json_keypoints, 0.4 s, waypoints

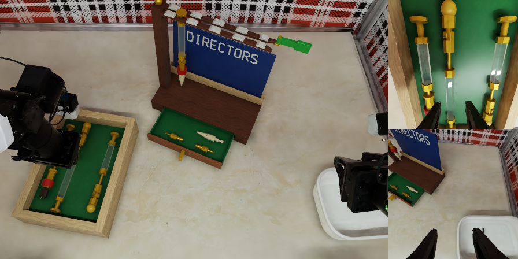R 196 -286 258, 76 6 -65, 9 -100 1, 42. L 274 250 106, 10 -3 -99, -20 -98 1, 28. Camera -6 0 755, 47 -4 -88, -2 -100 3
{"right": {"points": [104.3, -293.3, 335.6, 192.9, -255.1, 257.7, 198.4, -317.3, 258.5]}, "left": {"points": [261.9, 253.6, 224.9, 269.0, 226.4, 105.8, 278.7, 273.6, 105.3]}}

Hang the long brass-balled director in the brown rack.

{"right": {"points": [104.7, -292.9, 336.2, 193.2, -255.3, 258.1, 198.8, -317.2, 259.3]}, "left": {"points": [258.0, 259.6, 213.3, 261.5, 235.2, 93.5, 270.5, 281.2, 93.6]}}
